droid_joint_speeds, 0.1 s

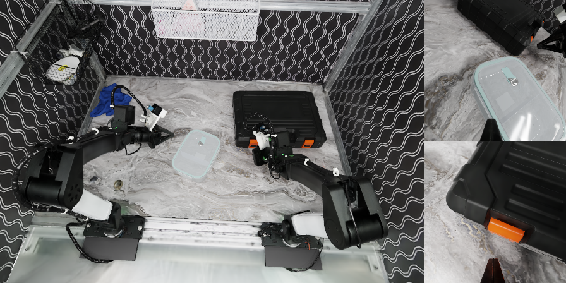R joints 16 74 28 0 -6 -7, 309 -196 63, 61 30 -73, 43 -90 -1, 0. L joints -6 85 40 -3 50 14, 320 140 123, 35 -80 -48, -74 -55 39, 0. Camera -159 -36 855, 53 2 -85, 5 -100 1

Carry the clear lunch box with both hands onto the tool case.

[0.20, -0.03, -0.03, -0.03, -0.30, -0.28, 0.86, 0.01, 0.10, -0.03, 0.12, -0.01, -0.01, 1.00]
